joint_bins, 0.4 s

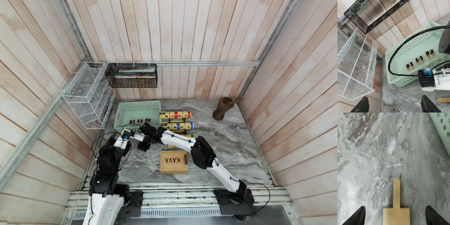R joints 58 145 126 -35 -11 -15, 310 243 61, 15 60 -79, 97 -25 -1, 71. L joints -6 24 34 -24 -9 33, 246 305 271, 97 5 -25, -10 -83 -56, 62. Camera -118 62 904, 63 -1 -77, -2 -100 0

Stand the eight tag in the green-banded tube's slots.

128 128 128 128 129 128 196 127 128 128 128 128 128 169
